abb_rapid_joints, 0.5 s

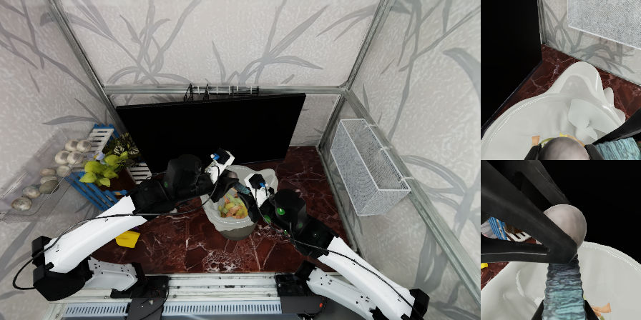R joints 47 46 50 -18 0 0, 213 -78 338, 67 70 -23, 73 -69 0, 23. L joints -55 79 86 -32 0 -1, 243 -42 380, 53 -75 -41, -82 -58 1, 33. Camera -122 -65 894, 65 -1 -76, -1 -100 0
T_ROB_R: MoveAbsJ [47.1,45.8,49.9,-18.0,-0.1,0.0], vmax, fine, tool0;
T_ROB_R: g_MoveTo 22.9;
T_ROB_L: MoveAbsJ [-54.7,78.6,85.8,-31.9,0.2,-1.0], vmax, fine, tool0;
T_ROB_L: g_MoveTo 33.3;

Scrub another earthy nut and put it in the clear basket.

T_ROB_R: MoveAbsJ [47.1,45.8,49.9,-17.8,-0.2,0.0], vmax, fine, tool0;
T_ROB_R: g_MoveTo 0.0;
T_ROB_L: MoveAbsJ [-49.8,78.6,85.1,-34.6,5.1,2.7], vmax, fine, tool0;
T_ROB_L: g_MoveTo 0.0;
